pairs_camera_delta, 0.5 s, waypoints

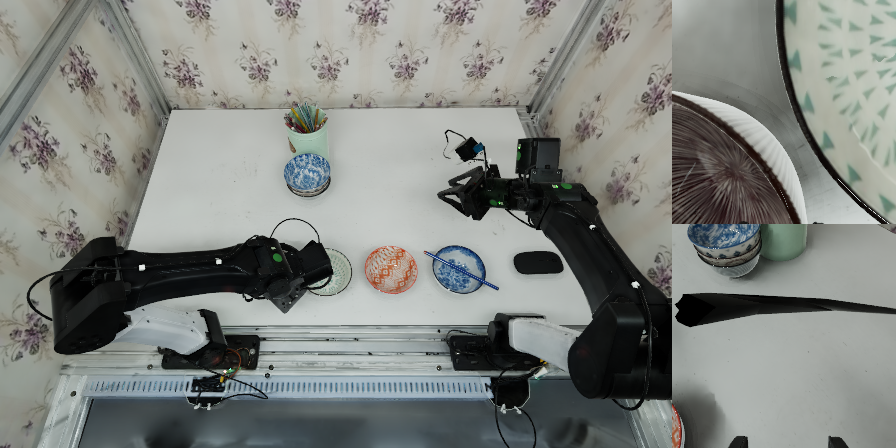R 238 -73 781, -61 -14 78, 65 -64 40, 37. L -126 138 820, -13 20 97, 73 69 -5, 27. Camera 818, -1 -52 -85

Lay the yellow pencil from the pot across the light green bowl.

R: grip=+1 | L: position x=+5 y=-19 z=-48 rotation rx=-0.1 ry=+0.5 rz=-0.1 grip=+1
